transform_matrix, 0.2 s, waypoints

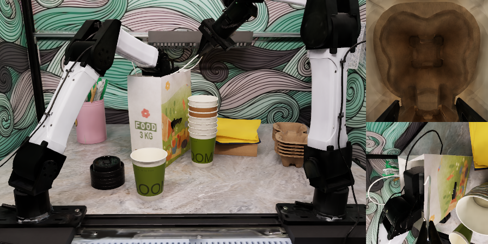R 363 -56 326, 41 58 -70, -28 -65 -71, 4. L 394 59 63, 11 -6 -99, -44 -90 1, 72. Camera -586 6 403, 96 -1 -28, -1 -100 0
right matrix: 0.869 -0.279 0.407 0.363 -0.483 -0.652 0.585 -0.056 0.102 -0.705 -0.702 0.326; gripper: 0.004
left matrix: 0.892 -0.439 0.107 0.394 -0.435 -0.898 -0.058 0.059 0.121 0.005 -0.993 0.063; gripper: 0.072

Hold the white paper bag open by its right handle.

right matrix: 0.870 -0.281 0.406 0.363 -0.483 -0.651 0.585 -0.056 0.100 -0.705 -0.702 0.326; gripper: 0.002
left matrix: 0.886 -0.442 0.142 0.400 -0.437 -0.897 -0.066 0.057 0.156 -0.004 -0.988 0.091; gripper: 0.066
